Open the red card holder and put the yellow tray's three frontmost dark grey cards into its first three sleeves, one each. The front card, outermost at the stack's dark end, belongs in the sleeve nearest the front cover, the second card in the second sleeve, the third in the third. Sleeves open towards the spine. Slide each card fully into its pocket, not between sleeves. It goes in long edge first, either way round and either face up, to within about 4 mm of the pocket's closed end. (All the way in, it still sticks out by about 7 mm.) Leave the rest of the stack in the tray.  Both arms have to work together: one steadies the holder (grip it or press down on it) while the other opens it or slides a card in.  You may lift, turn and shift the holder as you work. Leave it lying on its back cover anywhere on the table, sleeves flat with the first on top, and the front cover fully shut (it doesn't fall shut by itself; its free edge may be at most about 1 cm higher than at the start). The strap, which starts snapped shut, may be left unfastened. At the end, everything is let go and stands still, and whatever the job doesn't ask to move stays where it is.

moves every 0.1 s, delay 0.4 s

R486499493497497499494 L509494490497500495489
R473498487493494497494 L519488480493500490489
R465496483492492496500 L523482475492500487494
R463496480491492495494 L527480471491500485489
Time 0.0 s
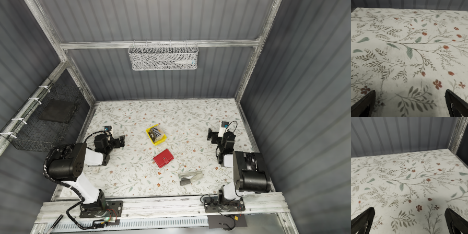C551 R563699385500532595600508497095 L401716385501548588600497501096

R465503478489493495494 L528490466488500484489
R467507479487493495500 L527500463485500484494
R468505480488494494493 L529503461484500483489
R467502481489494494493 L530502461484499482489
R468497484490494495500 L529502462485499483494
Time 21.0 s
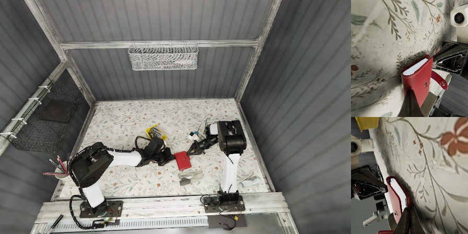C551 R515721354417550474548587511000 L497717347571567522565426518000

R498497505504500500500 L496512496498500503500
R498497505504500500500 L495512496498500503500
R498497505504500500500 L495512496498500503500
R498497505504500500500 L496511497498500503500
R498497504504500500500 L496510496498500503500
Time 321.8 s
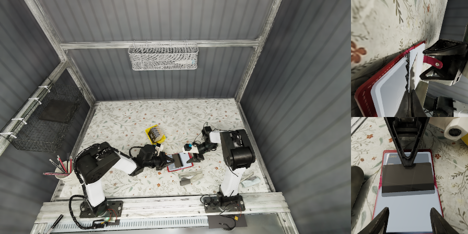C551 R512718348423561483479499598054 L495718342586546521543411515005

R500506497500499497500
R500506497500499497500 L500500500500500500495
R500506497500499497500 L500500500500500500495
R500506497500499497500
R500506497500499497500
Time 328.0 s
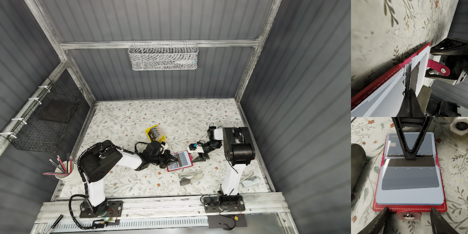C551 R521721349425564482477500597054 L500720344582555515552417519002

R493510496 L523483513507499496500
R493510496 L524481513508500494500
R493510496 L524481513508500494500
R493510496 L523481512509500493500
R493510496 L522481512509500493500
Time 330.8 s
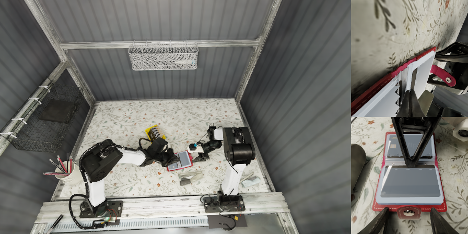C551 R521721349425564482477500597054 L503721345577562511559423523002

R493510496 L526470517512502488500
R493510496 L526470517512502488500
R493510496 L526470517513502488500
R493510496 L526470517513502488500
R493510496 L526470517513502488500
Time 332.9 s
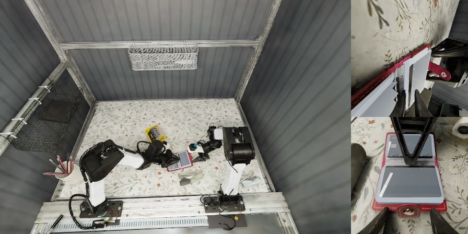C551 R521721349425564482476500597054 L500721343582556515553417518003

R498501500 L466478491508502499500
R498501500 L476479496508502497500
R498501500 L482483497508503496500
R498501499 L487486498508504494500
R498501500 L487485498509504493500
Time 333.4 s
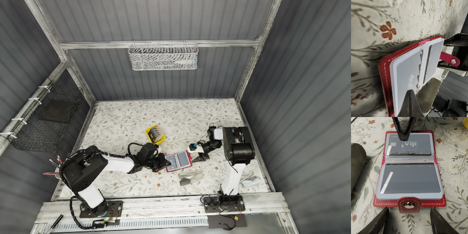C551 R521721349425564482476500597054 L484719336574565518562424522000

R498501499 L491481501510505492500
R498501499 L497478503511505491500
R498501500 L502477505511505491500
R498501499 L506480506510505491500
R497501499 L510483507510505491500
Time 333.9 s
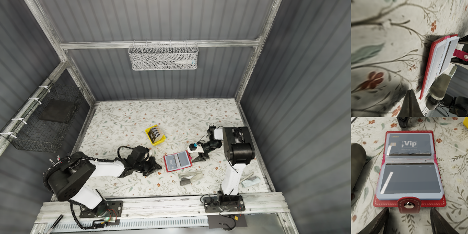C551 R521721349425564482476500597054 L474722333571568517564427524000

R497501499 L511485508511505491500
R498501500 L511487509511505491500
R498501500 L512489509510504492500
R498501500 L511491509510504493500
R498501499 L510491508509503494500
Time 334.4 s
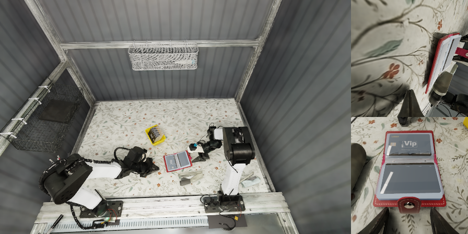C551 R521721349425564482476500597054 L473722332572567517563426524000

R498501500 L508491506508503495500
R498501499 L506491505508503495500
R498501499 L505491505507502496500
R498501499 L506491505507502496500
R498501499 L506492505507503496500
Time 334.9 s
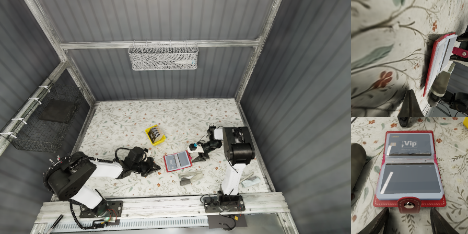C551 R521721349425564482476500597054 L474722333574564517561424521000

R498501499 L505492506507502496500
R497501499 L505491505506502496500
R497501499 L505492504505502497500
R498501500 L505492504504501497500
R498501500 L504492504503501497500
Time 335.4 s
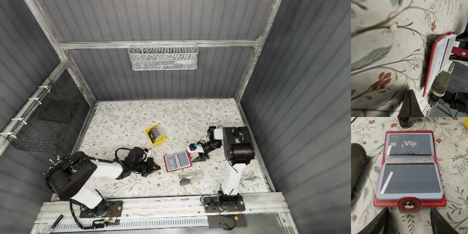C551 R521721349425564482476500597054 L475722333575564518561423519000

R498501500 L503494503
R498501499 L502496501
R498501499 L502497501
R498501500 L501497500
R498501499 L501498500
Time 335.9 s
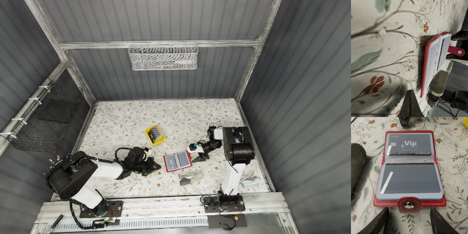C551 R521721349425564482476500597054 L475721334576561520560421515000

R498501499
R498501499
R498501499
R499492500 L501500501500499500500
R501483501 L502501500500498500500
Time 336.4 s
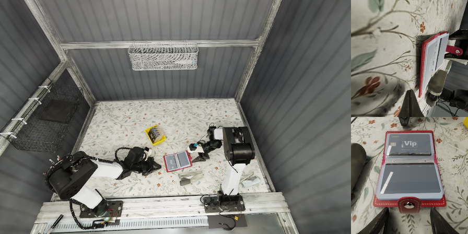C551 R521721350426564482476500597054 L476720334577561519559420514000

R496478500 L504502501
R490474498 L505503502
R481476495499500504500 L505505503
R475478495499500505500 L506507504
R475487495499501506500 L507505505
R479495497500502506500 L509502507
R484498498500503507500 L510501508
R485502499500502507500 L510501508
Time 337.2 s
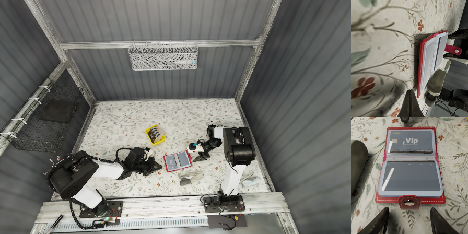C551 R519720349430568479473501596054 L477721333577560519559420515000

R486501498499501506500 L511502507
R487500498499500505500 L512502507
R488500497499500505500 L512500508
R488500497499500505500 L510498508
R488500497499500505500 L509492508501497498500
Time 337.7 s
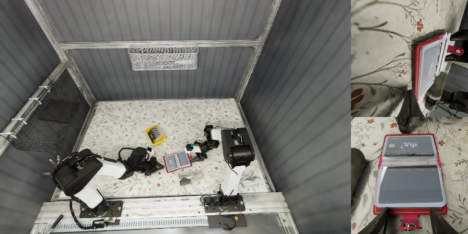C551 R518720349428567481475500597054 L480722334578560519558420515000

R488500497499499505500 L511485508503498494500
R488500497499499505500 L514476509504498491500
R488500497499499505500 L517468510505498488500
R491491498499499505500 L526461512506499487500
R495482499500499505500 L534453514508500485500
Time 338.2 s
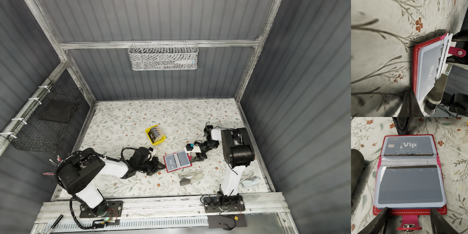C551 R518720349428567482475500597054 L482722335577561519559421517000

R505477501499499505500 L544450517509500484500
R514474503499499505500 L551448520510500483500
R519471503499499507500 L554454520510500485500
R520471502499499507500 L551467518507500489500
R520464500499499500500 L538489515502498498500
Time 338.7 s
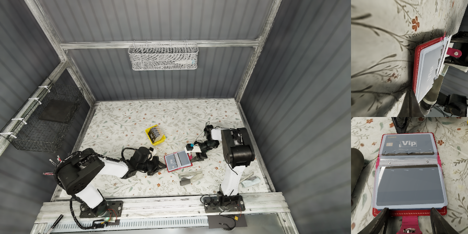C551 R519720350429568482475500597054 L485719335579559519555419520000

R519457499500498493500 L531503513499497504500
R510461496500498494500 L519506510499496505500
R512455496502499491500 L515512507497496508500
R513456496502500490500 L510517506496496511500
R511459497502501492500 L509517505496497511500
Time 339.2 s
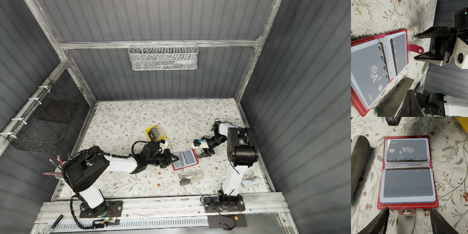C551 R531714354433572483475500597054 L504706341587545520544411510000

R504468496501501497500 L509519505496497515500
R498477492 L508523504496497518500
R494482492498502504500 L508527504495497522500
R492482495499502505500 L504530502495498523500
R491482496500502505500 L498530501496498520500
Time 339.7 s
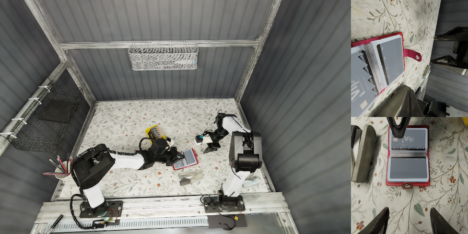C551 R537704356447583486472499596054 L510707343583552520550414512000

R490482497500502506500 L493530499496498518500
R491483498501502506500 L492528499497498517500
R491486499501502506500 L495524499497498515500
R492491500500502505500 L496519500498499512500
R494496500500501503500 L495518499499499509500
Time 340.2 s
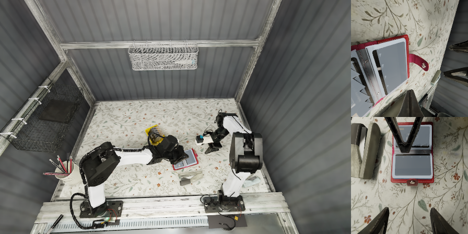C551 R538703354448584484472502596054 L515712345572568517565426517000

R497499501 L494520499500499507500
L495519500500499506500
L496517500500499505500
L496515500500499505500
L497512500501499504500
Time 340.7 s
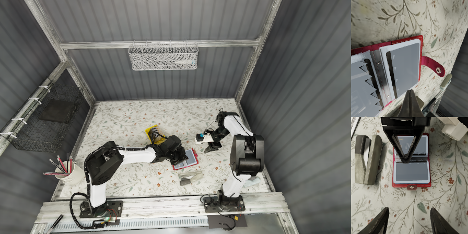C551 R536699354444582485475500597054 L514715344566573516571432519000

L497512500501499504500
L497511500501499504500
L497511500501499504500
L497510500501499504500
L497507500
L498503500
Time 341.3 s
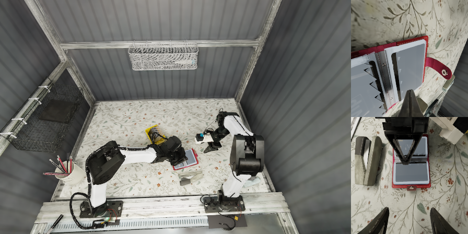C551 R536699354444581485475500597054 L514717344565574516572433519000

L498502500
L499501499
hold
hold
hold
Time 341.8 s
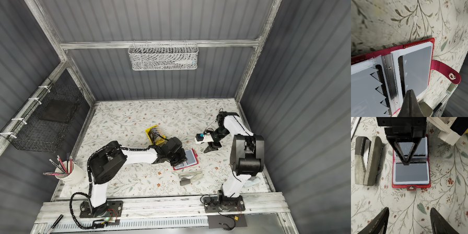C551 R536699354444581485475500597054 L514719345563576518573435519000

hold
hold
hold
R495511499498499504500 L498493501500499497500
R489521499497499508500 L497486502501498495500
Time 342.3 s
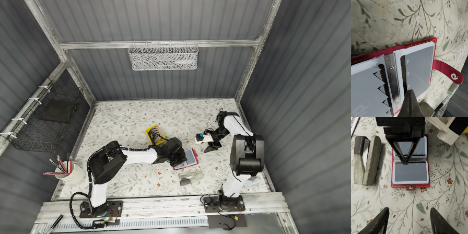C551 R536699354444582486475499597054 L513719344562576517574435519000

R485530497496499511500 L483481498502498491500
R481536496495499514500 L471475494503498486500
R484526498497499511500 L475474495503499486500
R485521500498499511500 L477472500504499485500
R485518500499499511500 L475478498504500485500
R484522497497499512500 L465483492504500485500
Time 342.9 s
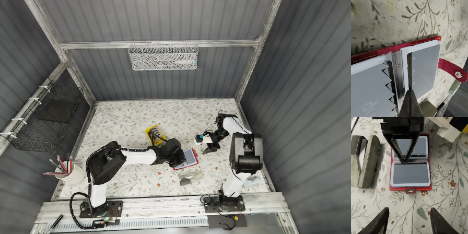C551 R534707353439577483474501597054 L506720341564575518572434519000

R486518495497499510500 L477481496504501487500
R488515496498499508500 L482480498505502488500
R490511496499499506500 L485484498505502490500
R490511496498500504500 L479488495505502491500
R491511494497500504500 L481488496504502492500
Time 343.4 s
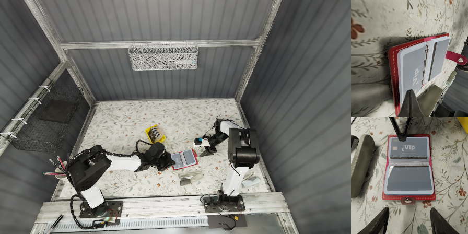C551 R530714353432571482474500596054 L493718338570568520565427521000

R492510494497500504500 L489485498505502492500
R493511494496500503500 L495488500505502492500
R494511494496501503500 L498491500504502493500
R493511494495501503500 L498495500503502494500
R494511493495501503500 L498497500503502494500
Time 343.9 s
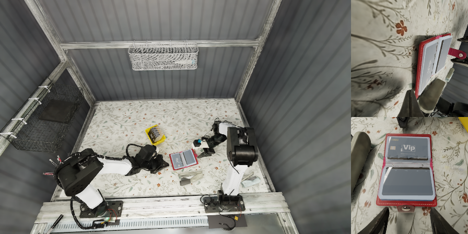C551 R529716354431571483472497596054 L485719336572566521563425520000

R494510494495501503500 L498498500503502495500
R494511493495501503500 L499500500502502496500
R493512493495501503500 L501502501502501496500
R493512492495501503500 L502501501501501496500
R494510493495501503500 L501500500501501496500
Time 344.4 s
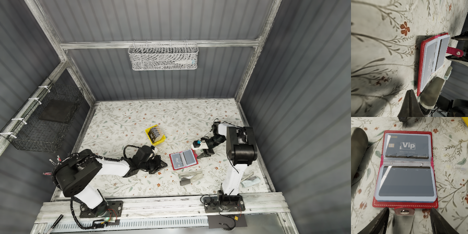C551 R528718354431571483472496596054 L484720336574564522561423518000

R494507493495501503500 L501496500501501496500
R495505494495501503500 L501495500501501496500
R495505493495501503500 L500496500501501497500
R495505493494501503500 L500496499501501497500
R495505493494501503500 L499497500
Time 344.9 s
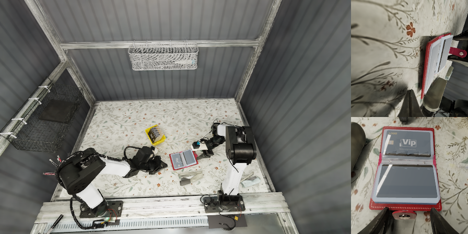C551 R528720354431571483472496596054 L485721336574563522561422517000

R495504493495501503500 L500497500
R497503494497500502500 L500497501
R498503495497500501500 L501498500
R499503495
R500503496
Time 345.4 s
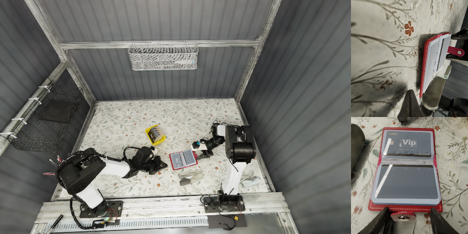C551 R527721353430569482473498596054 L484721336576562522559421517000

R500503496
R500503496
R501503496
R501503496 L502502502500501500500
R501503497 L504505503500503500500
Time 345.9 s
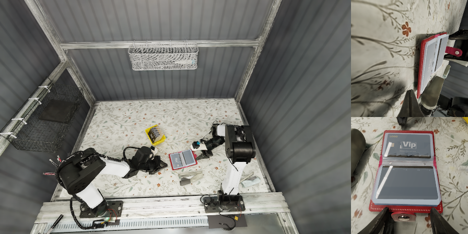C551 R526721353428567482474498596054 L485720336576561522558421516000

R501503497 L508506504
R501503497 L513505506
R501503497 L518499508
R501503497 L518500507
R501503497 L515498505
R501503497 L513497504
R501503497 L511491505501498497500
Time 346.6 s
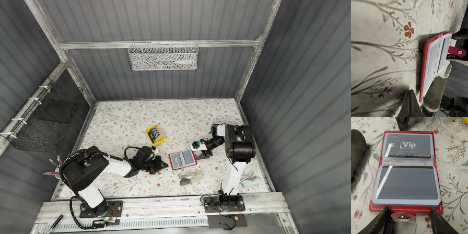C551 R526721353428567482474498596054 L487722338577561520559421515000

R501503497 L510487506501498495500
R501503497 L513479507502498492500
R501503497 L517471507503499490500
R501503497 L517472507503499490500
R501503497 L517472507504500491500
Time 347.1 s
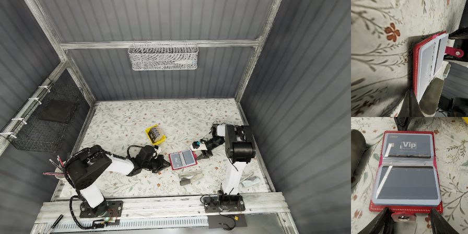C551 R526721353428567482474498596054 L489721338578560519558420515000

R501503497 L516473507505500491500
R501503497 L516473507505500491500
R501503497 L516473507505500491500
R501503497 L516473507506500491500
R501503497 L515475507506501492500
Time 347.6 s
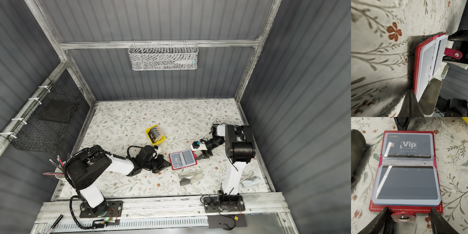C551 R526721353428567482474498596054 L489721338578560519557420517000

R501503497 L514479507505501493500
R501503497 L513482507505501494500
R501503497 L513482506505501494500
R501503497 L512482506505501494500
R501503497 L507487505504501495500
